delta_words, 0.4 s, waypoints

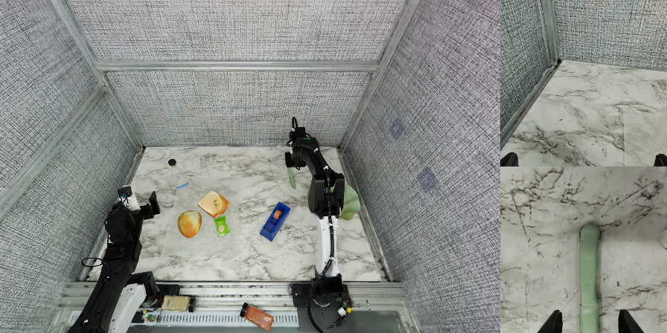R 214 810 682, -2 93 37, 100 0 5, 39. L -413 694 421, -20 22 95, 98 0 21, 93. Camera 885, 0 77 64, 100 0 0

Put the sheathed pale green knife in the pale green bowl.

R left 3 down 62 away 25 tipnear 1 open 1 L down 2 away 1 tipaway 0 open 1
